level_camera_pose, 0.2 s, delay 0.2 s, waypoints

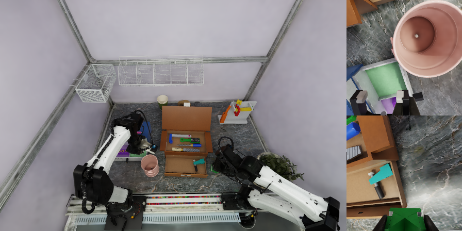R 229 768 271, -20 91 37, 90 32 -29, 40. L -189 729 342, 8 100 -3, -27 -1 -96, 6. Camera 888, -1 77 63, 100 1 0
R557692318480591537590532471040 L453682336508600497473499404006

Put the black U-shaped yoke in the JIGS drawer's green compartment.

R557692318479591537591532472000 L446693342509600502492503400000
